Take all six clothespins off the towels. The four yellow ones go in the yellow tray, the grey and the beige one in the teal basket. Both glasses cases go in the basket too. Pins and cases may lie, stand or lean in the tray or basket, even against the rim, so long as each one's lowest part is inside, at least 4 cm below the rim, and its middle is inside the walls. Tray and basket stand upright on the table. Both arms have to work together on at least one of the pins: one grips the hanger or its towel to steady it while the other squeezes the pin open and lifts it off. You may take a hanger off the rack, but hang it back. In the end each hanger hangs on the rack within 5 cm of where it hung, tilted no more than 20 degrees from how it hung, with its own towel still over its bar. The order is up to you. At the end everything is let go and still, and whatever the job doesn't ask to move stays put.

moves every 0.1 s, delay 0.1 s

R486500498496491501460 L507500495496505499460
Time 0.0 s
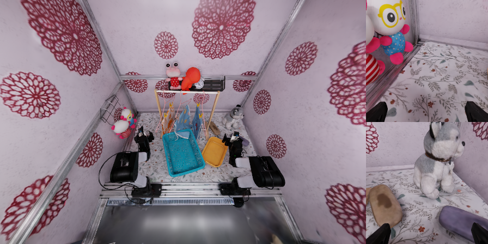C551 R600695369525520595597496476093 L415696374465528589593502536093

R472501496492483502460 L515499489491511499460
R454480493494471503464 L524478481492518499460
R441462492497463504485 L529459474494522499471
R434443492501458504492 L530443471497524499480
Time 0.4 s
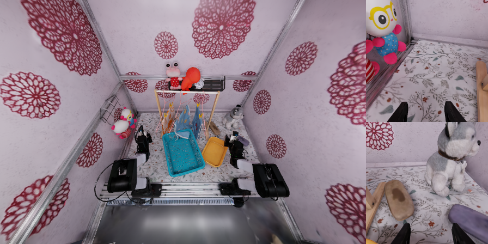C551 R593691367510524597600498491044 L419690371475530592596501526038

R431435492503455505500 L531437471498525499495
R432437490502455504500 L534433475499525500500
R433438488502456503500 L537433477500524500500
R438439488503459502500 L546437483501523501500
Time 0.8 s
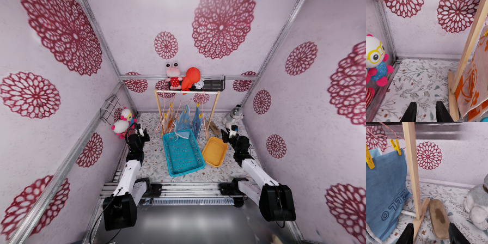C551 R574668367469515594595502531040 L427663364496522598600500504025

R444438488504463502500 L552439488503522502500
R457451491504473501500 L563447496505522502500
R468464495503481501500 L570451502507521503500
R481482496501489500500 L575461509507519502500
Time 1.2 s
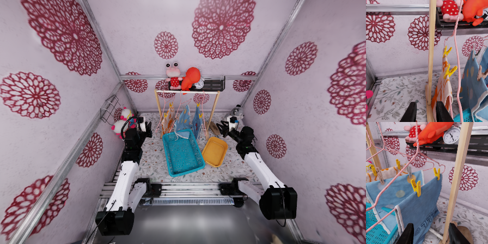C551 R559648366439507579579500561040 L448640362523513596597502476025

R489491498500493500500 L576466514508517502500
R493494498500496500500 L575472518509515501500
R495494499 L575472521511513500500
R496493499 L575473522512513500500
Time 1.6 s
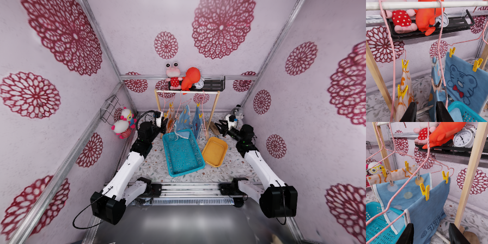C551 R557647365436508576577501564040 L474637366543513589590504456025

R496493499 L576472522512513499500
R497493499 L575472522512513499500
R498495500 L576472521511513499500
R499498500 L565476521510511499500
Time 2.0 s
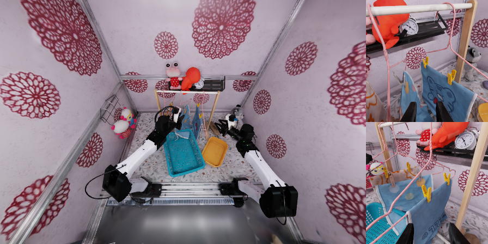C551 R557645365435507576576501565040 L504635375561510579579508439025

L555479520508508499500
L540483521506505498500
L532484522505503498500
L524485520505501498500
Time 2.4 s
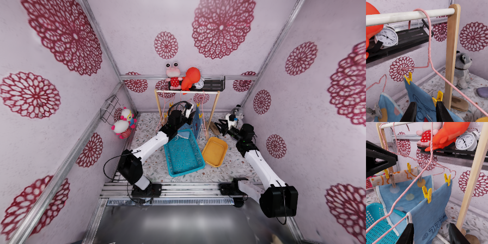C551 R556645365435507575576501565040 L520634383566508575574510434025

L520486518504501498500
L513487511504500499500
L508487505504500499500
L504489500503500499500
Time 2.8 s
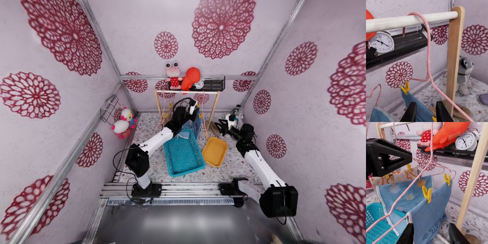C551 R556645365435507575576501565040 L524633388566506575574510433025

L503490499503500499500
L503491499503500499500
L502490499503500499500
L502491500
L501493501
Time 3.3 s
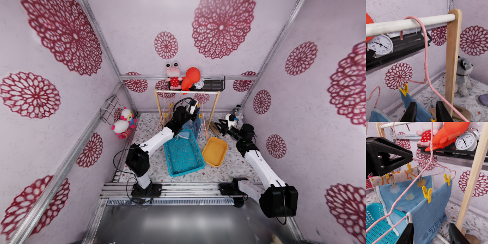C551 R556645365435507575576501565040 L525631387567505574574511433025

L500497501
hold
L499502501
L500502501
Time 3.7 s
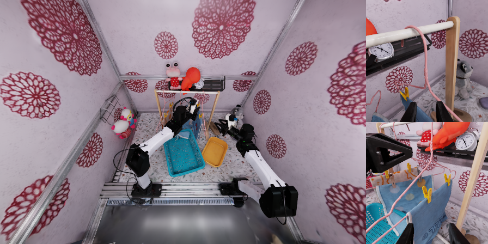C551 R556645365435507575576501565040 L525630387567503574574511433025

L500502501
L500502501
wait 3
L504499504498500500500
L509498509497500500500
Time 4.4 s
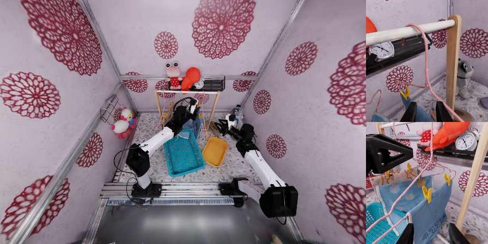C551 R556645365435507575576501565040 L525630388566503575574511434025

L514495514497500500500
L516496515496500500500
L515500515496500500500
L513503514496500500500
